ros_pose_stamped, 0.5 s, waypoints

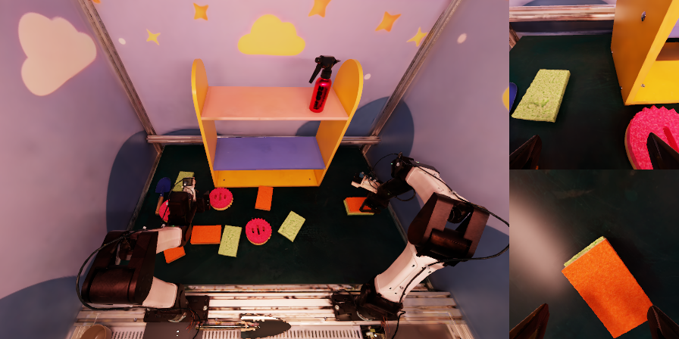R 352 -407 87, 14 24 -96, 80 -60 -3, 93. L 394 301 84, 90 0 -43, -1 -100 -2, 98. Camera -54 62 799, 63 -1 -78, -1 -100 1
right_pose: {position: {x: 0.3518, y: -0.4070, z: 0.0869}, orientation: {x: -0.886, y: -0.441, z: -0.117, w: 0.077}}
right_gripper: {position: 0.0929}
left_pose: {position: {x: 0.3941, y: 0.3014, z: 0.0836}, orientation: {x: -0.847, y: 0.010, z: -0.532, w: 0.004}}
left_gripper: {position: 0.0978}

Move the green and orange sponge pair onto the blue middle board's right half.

right_pose: {position: {x: 0.3627, y: -0.3972, z: 0.1036}, orientation: {x: -0.950, y: -0.225, z: -0.210, w: 0.048}}
right_gripper: {position: 0.0932}
left_pose: {position: {x: 0.3941, y: 0.3014, z: 0.0837}, orientation: {x: -0.846, y: 0.011, z: -0.532, w: 0.004}}
